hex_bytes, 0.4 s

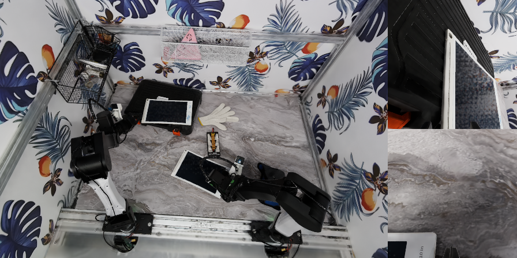R 198 916 320, 29 69 67, 92 0 -39, 0. L -268 843 584, 55 33 76, 53 -85 -2, 34. Camera 944, 1 85 52, 100 -1 0

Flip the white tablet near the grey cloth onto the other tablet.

7D7802827800800800FFF68D8CA6908737F29629E1
